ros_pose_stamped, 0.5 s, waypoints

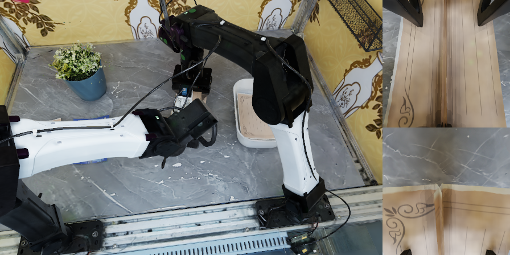R 344 -69 121, -2 0 -100, -27 -96 1, 60. L 238 -34 122, 65 -17 -74, -28 -96 -2, 2. Camera -115 -13 702, 51 -6 -86, -12 -99 0
right_pose: {position: {x: 0.3438, y: -0.0692, z: 0.1211}, orientation: {x: 0.990, y: -0.138, z: -0.009, w: 0.003}}
right_gripper: {position: 0.0595}
left_pose: {position: {x: 0.2376, y: -0.0340, z: 0.1224}, orientation: {x: 0.924, y: -0.134, z: 0.355, w: 0.041}}
left_gripper: {position: 0.0022}

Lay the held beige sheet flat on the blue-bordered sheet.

right_pose: {position: {x: 0.3471, y: -0.1230, z: 0.1330}, orientation: {x: 0.993, y: -0.117, z: -0.008, w: 0.004}}
right_gripper: {position: 0.0636}
left_pose: {position: {x: 0.2328, y: 0.0202, z: 0.1009}, orientation: {x: 0.926, y: -0.112, z: 0.359, w: 0.027}}
left_gripper: {position: 0.0000}
